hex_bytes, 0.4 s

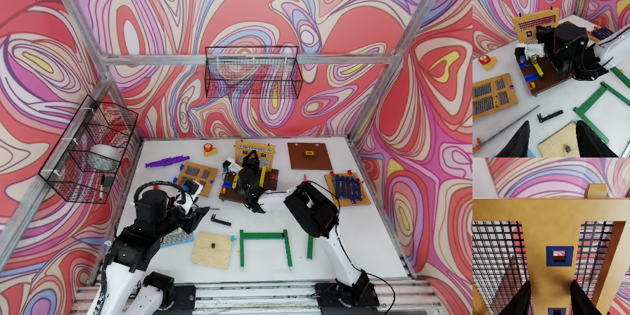R 70 750 620, 22 0 98, 0 -100 0, 40. L -115 642 333, 55 50 66, 77 -1 -63, 45. Camera 905, 0 77 63, 100 1 0

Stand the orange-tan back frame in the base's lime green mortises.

7FF7617FB8218077D7FFF800800800800800800824
